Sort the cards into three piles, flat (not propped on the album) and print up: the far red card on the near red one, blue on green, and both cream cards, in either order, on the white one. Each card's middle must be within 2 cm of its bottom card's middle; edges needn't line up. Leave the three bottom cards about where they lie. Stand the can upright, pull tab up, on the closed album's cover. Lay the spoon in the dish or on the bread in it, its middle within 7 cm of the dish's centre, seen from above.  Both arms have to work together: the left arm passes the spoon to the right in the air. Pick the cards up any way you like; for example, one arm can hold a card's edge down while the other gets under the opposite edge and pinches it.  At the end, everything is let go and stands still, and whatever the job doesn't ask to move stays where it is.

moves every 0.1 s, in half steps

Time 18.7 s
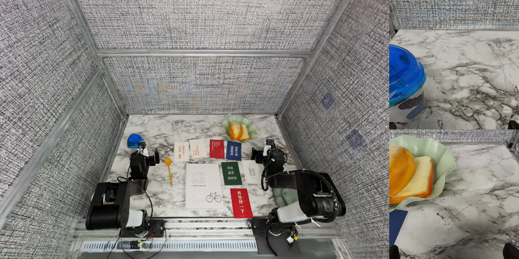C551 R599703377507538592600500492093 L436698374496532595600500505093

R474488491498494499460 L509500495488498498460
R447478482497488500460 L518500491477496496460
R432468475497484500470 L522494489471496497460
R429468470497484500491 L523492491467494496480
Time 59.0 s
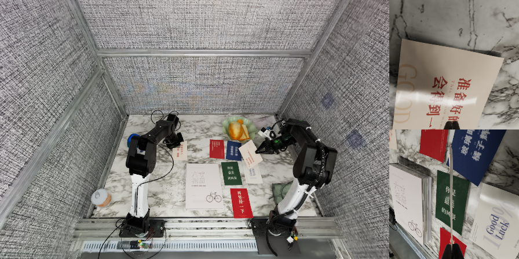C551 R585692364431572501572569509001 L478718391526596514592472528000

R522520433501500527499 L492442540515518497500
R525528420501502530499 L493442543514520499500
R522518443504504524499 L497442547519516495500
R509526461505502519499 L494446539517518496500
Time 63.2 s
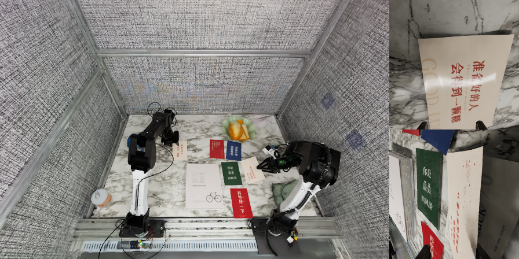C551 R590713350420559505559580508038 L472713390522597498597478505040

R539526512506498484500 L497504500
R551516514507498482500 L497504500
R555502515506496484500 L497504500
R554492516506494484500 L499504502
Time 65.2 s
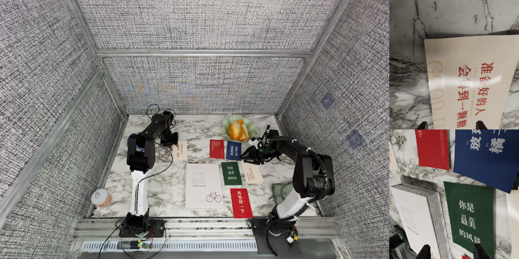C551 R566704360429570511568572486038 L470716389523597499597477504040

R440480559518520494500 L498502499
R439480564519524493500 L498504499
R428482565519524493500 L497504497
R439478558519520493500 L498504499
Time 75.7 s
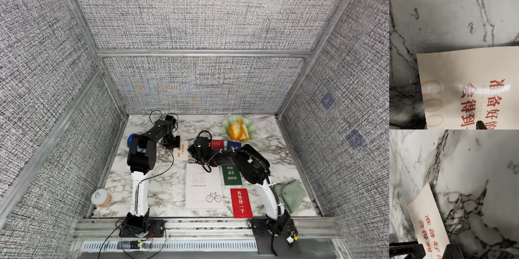C551 R492724390445560559552579468000 L473723390523597506597477500040

R501516496 L530470489488502483500
R499516494 L533454488487504471500
R499516494 L534444487485504462500
R499516494 L540434486485506456500
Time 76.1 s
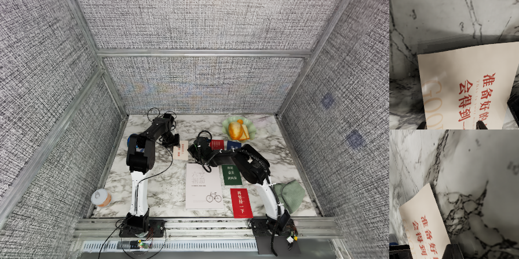C551 R492724390445560559552579468000 L474718390530595503595470501040

R501516493 L541430485486506457500
R501516493 L540442484487506466500
R501516493 L534452481487506471500
R501516493 L527460481487504479500
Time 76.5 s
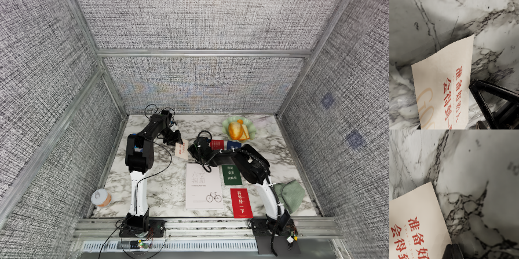C551 R492724390445559559552579468000 L479711390546589501589454499040

R501516493 L521464484490504481500
R501516493 L514472486490502487500
R501516493 L513478487491500492500
R501516493 L513478490491500495500
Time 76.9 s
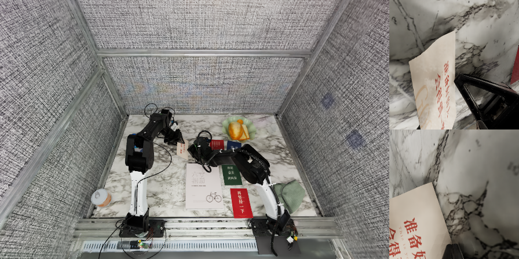C551 R492724390445559559552579468000 L481708390551586499586449498040

R501516493 L512480492493500496500
R501516493 L515486492493498499500
R501516493 L516496490492496504500
R501516493 L516498490492496506500
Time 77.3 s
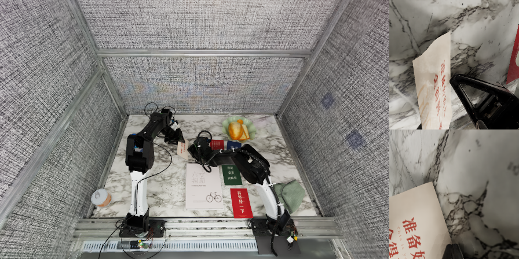C551 R492724390445559559552579468000 L483707390551586499586449498040

R501516493 L513498490492498506500
R501516493 L504498493493496505500
R501516493 L498496496493496505500
R501516493 L495496496493496505500
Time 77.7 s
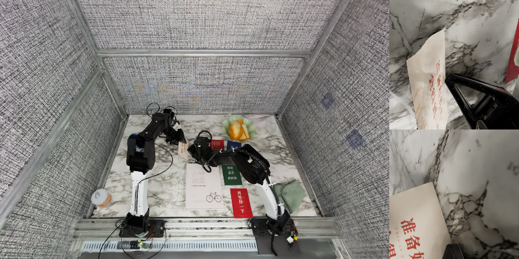C551 R492724390445559559552579468000 L484707389551586499586449497040

R501516493 L495496496493496505500
R501516493 L497498495495496503500
R501516493 L498500493495498503500
R501516493 L499502494
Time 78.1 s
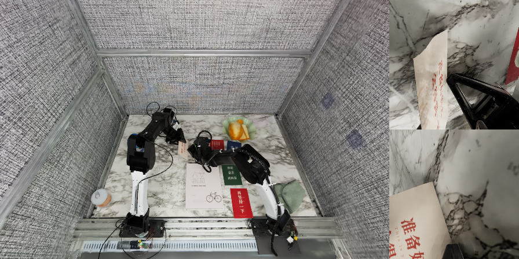C551 R492724390445559559552579468000 L484707389549587498587451500040

R501516493 L501500496
R501516493
R501516493
R501516493
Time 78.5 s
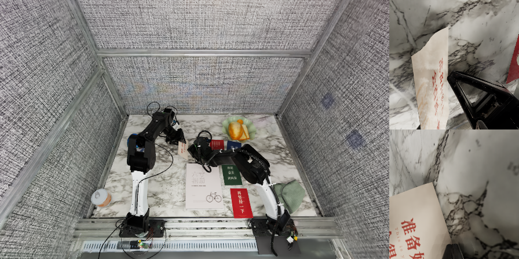C551 R492724390445559559552579468000 L484707389549587497587451500040

R501516493
R501516493
R501516493
R501516493 L499500502501500498460
R501516493 L496502502501500498460
R501516493 L494504501501500498483
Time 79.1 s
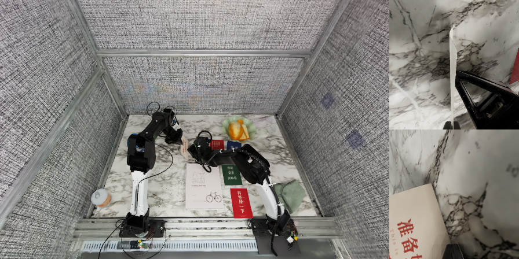C551 R492723390446559559552579468000 L483707389547588497588453501001

R499516492 L500502500
R501494511502500501500 L495474496
R504472532506504505500 L493448496
R505452551511506512500 L505434494501502493500
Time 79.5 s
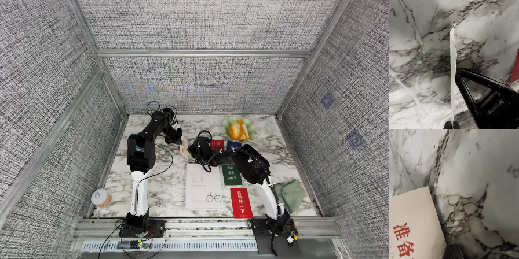C551 R492723391446559560552579468000 L482705389547588497588453501001

R504430564516508516500 L522428489501502490500
R511404561519508518500 L529438480499504489500
R514376556525508520500 L529446475495502491500
R507360548528506523500 L528448476498502490500
